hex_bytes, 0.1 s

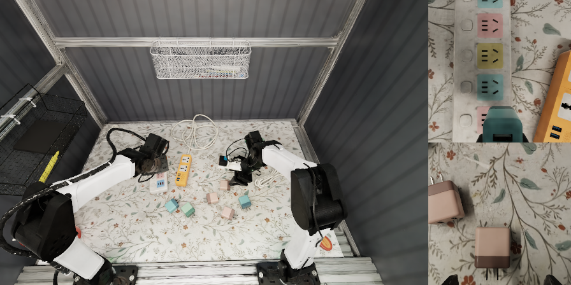R 73 712 394, -55 83 3, 6 0 100, 67. L -241 685 430, -8 87 50, 98 -3 21, 26. Camera 793, 0 77 63, 100 0 0

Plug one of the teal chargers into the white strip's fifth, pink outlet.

8008008008008008004A48017FE7FB800800800E68
